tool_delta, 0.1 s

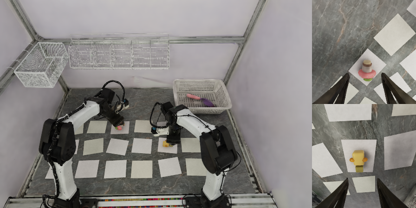R 98 814 416, 1 100 0, 10 0 100, 60. L -215 807 537, 26 93 25, 68 1 -74, 70. Camera 883, 1 78 63, 100 -1 0

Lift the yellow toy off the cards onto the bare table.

R500490493501500499501 L501506501497500502499
